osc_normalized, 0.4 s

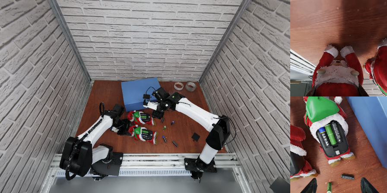R 277 17 175, 16 35 -92, 97 -23 9, 63. L 161 171 93, -2 -57 -82, 100 -5 1, 48. Camera -135 83 886, 61 1 -79, 7 -100 4

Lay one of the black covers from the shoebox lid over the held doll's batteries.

[0.286, -0.047, 0.057, 0.098, -0.009, -0.076, -0.36, -0.001, 0.002, -0.002, 0.000, 0.000, 0.000, 0.08]
